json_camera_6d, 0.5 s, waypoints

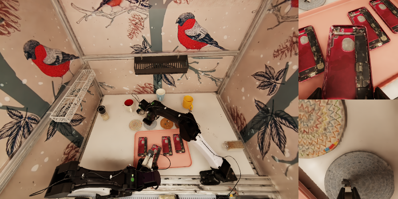R -7 184 952, -13 58 81, 55 -64 54, 10. L 8 376 718, 31 -2 95, 91 27 -30, 66. Camera 863, -4 -67 -74
{"right": {"position": [-0.007, 0.184, 0.952], "rotation": [-0.827, -0.513, 0.231, 0.547, -0.636, 0.544], "gripper": 0.010}, "left": {"position": [0.008, 0.376, 0.718], "rotation": [0.255, -0.961, -0.102, 0.914, 0.274, -0.298], "gripper": 0.066}}

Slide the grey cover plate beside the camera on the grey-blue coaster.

{"right": {"position": [0.012, 0.169, 0.966], "rotation": [-0.828, -0.509, 0.234, 0.545, -0.638, 0.544], "gripper": 0.010}, "left": {"position": [0.036, 0.320, 0.771], "rotation": [-0.005, -0.997, -0.078, 0.990, 0.006, -0.142], "gripper": 0.025}}
